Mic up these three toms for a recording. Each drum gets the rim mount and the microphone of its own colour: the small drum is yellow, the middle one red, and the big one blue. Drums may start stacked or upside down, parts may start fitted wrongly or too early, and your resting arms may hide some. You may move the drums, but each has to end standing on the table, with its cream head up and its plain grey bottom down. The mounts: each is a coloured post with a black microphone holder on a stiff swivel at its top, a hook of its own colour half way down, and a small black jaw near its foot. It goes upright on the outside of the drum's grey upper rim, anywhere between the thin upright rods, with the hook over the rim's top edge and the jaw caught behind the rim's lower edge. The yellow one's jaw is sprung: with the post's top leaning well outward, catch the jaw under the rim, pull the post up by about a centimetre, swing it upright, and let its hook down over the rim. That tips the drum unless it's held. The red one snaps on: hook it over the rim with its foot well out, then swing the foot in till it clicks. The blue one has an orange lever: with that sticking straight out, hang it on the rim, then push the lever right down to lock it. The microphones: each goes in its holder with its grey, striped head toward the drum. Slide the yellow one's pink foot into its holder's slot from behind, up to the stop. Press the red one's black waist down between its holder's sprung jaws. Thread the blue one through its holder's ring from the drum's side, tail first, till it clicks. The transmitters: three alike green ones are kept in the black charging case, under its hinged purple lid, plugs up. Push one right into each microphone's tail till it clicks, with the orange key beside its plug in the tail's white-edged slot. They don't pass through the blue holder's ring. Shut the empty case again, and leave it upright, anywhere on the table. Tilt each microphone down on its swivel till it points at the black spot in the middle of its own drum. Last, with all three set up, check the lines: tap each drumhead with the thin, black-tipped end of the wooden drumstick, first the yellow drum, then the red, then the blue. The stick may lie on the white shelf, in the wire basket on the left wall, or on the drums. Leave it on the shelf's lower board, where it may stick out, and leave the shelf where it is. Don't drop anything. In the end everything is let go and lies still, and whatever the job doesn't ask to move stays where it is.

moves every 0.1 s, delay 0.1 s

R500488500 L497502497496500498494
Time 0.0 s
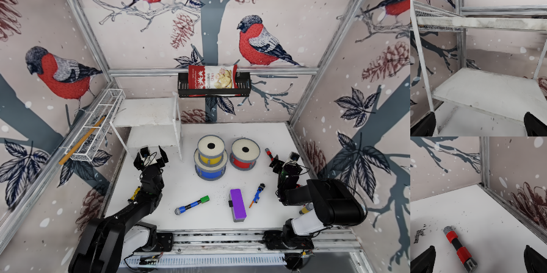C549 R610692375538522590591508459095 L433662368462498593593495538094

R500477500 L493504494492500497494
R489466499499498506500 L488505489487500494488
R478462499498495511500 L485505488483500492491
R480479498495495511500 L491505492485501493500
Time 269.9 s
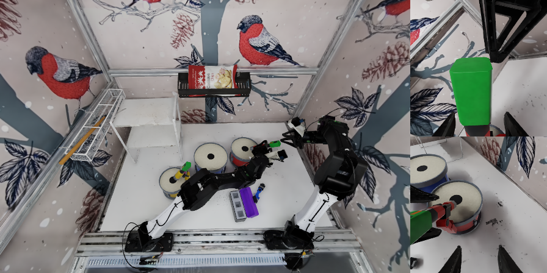C549 R600666392426553541548499587039 L581670384550501586559573465051

L500496500
L499496500
L499497500
L499497499
L499497499
L499497499
L499499500
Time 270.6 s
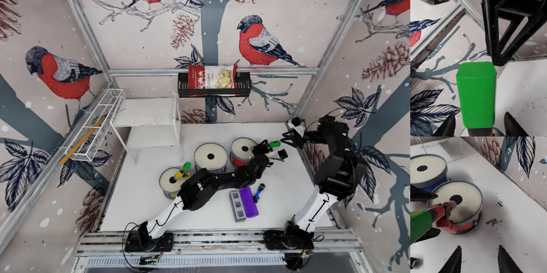C549 R600666391426553541548499588039 L581668384551500586559573465051

L500502500
L500505500
L500505500
L500505500
L500505501
L500505500
L500505500
L500505500
L500504501
L500504500
L500504500
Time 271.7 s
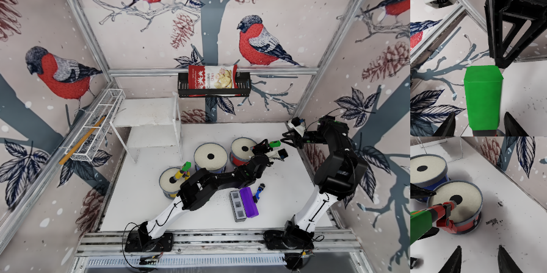C549 R600666391426553541548500588039 L581668384551500586559573465051

L500503500
L500503501
L500503500498500498481
L501504500497500497481
L501504500496500495489
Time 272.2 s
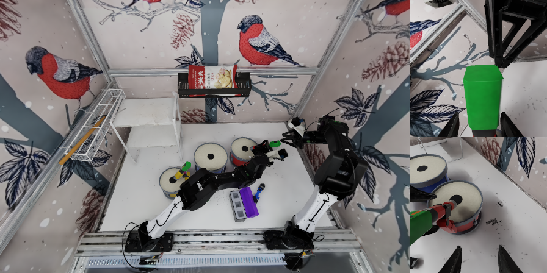C549 R600666391426553541548500588039 L581668384551500586560572465033

L502504500496500494500
L502503500497500495468
L501503501498500497468
L501502502499500498479
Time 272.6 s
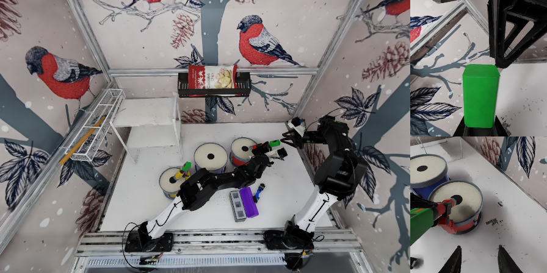C549 R600666391426553541548500588039 L581669384551501586563568462022

L501502501500500499479
L501501501500500499479
L501501501
L503502500502500502490
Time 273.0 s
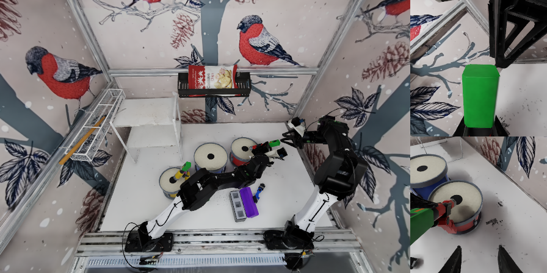C549 R600666391426553541548500588039 L581669384551501586563567462022

L504502498504500506490
L505503498506500508490
L506504498507499511490
L504504499506499509490
L502503501505499507490
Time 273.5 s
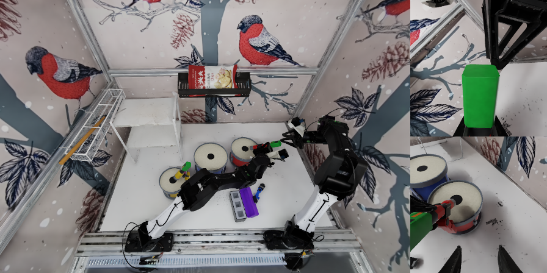C549 R600666391426553541548500588039 L583669383551501586559572464022

L501503501503499505490
L500503501503499504490
L500503502502499503528
L500503502502499503528
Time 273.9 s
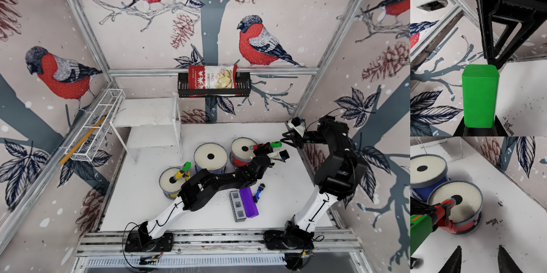C549 R600666391426553541548500588039 L583669383551501586557574465025

L500503501502499502523
L500505501
L500508501
L500507501
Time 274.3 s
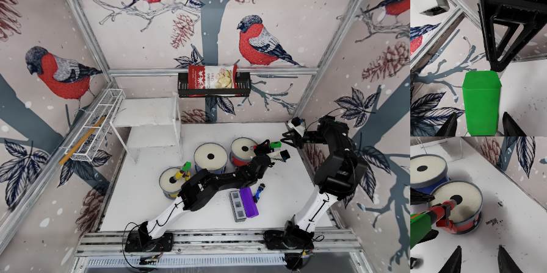C549 R600666391426553541548500588039 L583668383551500586556576467048

L500504500
hold
hold
hold
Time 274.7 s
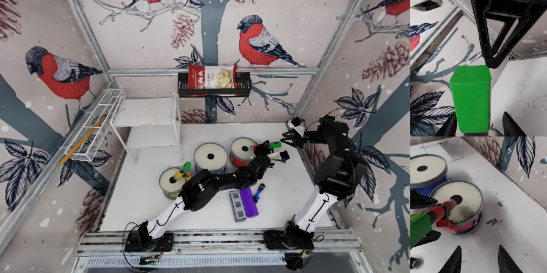C549 R600666391426553541548500588039 L583669383551500586556576467048

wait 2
R504492493499504499500 L494500490
R508483487497508498500 L488500480
R512473478496513497500 L481500470495502498500
R516461472496517495500 L477485464492504494500
R517460470496518494500 L480478465491505492500
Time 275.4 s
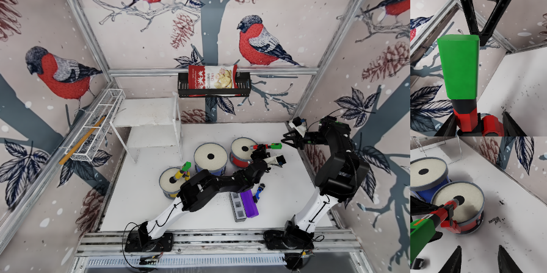C549 R601662387428554545555503584039 L578675378550505586554576464048

R517463468494520494500 L482477469488507490500
R516470467492521495500 L482479474485508489500
R514478470491520495500 L483483479485507491500
R514478468492521495505 L482486478483508491500
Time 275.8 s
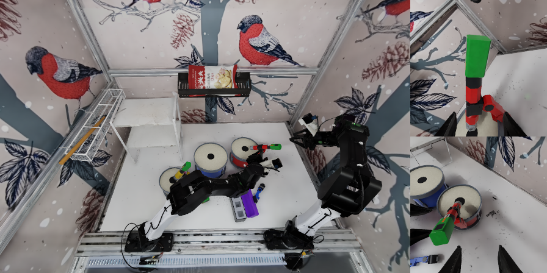C549 R605650378439557554569505572039 L572672370555510583558566453048

R513478465492523496505 L481490476481509491500
R513483470493520496500 L483495479483509493500
R512482468494522496500 L482495476482510492500
R511483465493525497500 L480495474480511491500
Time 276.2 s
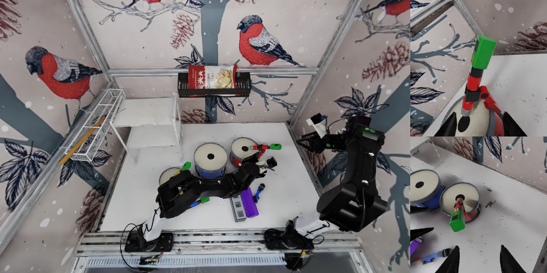C549 R607643369450561561580508559043 L568670364562517577560553440048

R510488472494521497500 L482497479483508494500
R509487470495523497500 L481493480482508493500
R509488469495525498500 L479494477480509492500
R510491464494529500500 L473499472477511492500
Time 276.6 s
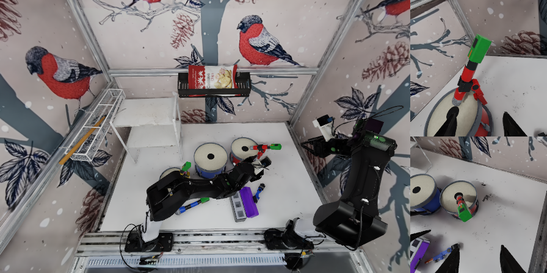C549 R607639359462565566590511542043 L563669358569524569559537428048

R509489461495530500500 L471497470475512491500
R507493463495531501505 L472496470474512490496
R507497465495531503505 L473497468474512490500
R507503469494532505500 L473500466474513491489
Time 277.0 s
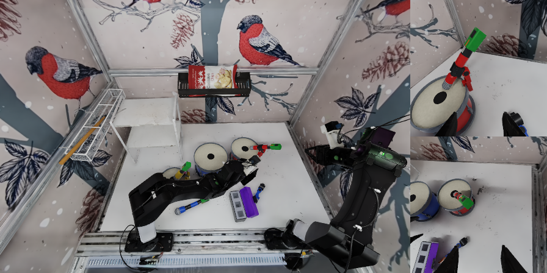C549 R606636347477567571597515517047 L555668351577530556555514417045

R509505472494532506500 L473502465473513491491
R509509477494532507500 L473502465473513491486
R509512480494531507500 L473501465473513491491
R508517486493530509500 L473500464474514491487
